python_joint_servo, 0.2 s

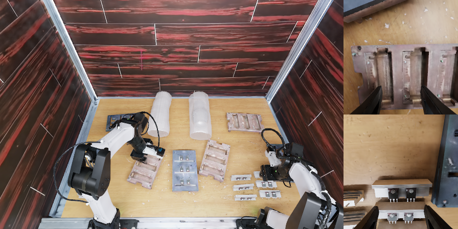R joints -26 69 37 -45 -6 -25, 204 -386 52, 24 -1 -97, -1 -100 0, 61. L joints -16 100 72 -61 15 92, 286 179 75, -8 -25 -97, -95 31 0, 50. Camera -111 57 890, 63 0 -78, 0 -100 -1
right.servo_j([-0.450, 1.211, 0.651, -0.788, -0.111, -0.433])
right.gripper.move(0.061)
left.servo_j([-0.274, 1.751, 1.248, -1.073, 0.260, 1.607])
left.gripper.move(0.050)

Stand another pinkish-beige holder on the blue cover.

right.servo_j([-0.459, 1.210, 0.642, -0.753, -0.137, -0.446])
right.gripper.move(0.062)
left.servo_j([-0.275, 1.751, 1.248, -1.073, 0.260, 1.606])
left.gripper.move(0.051)
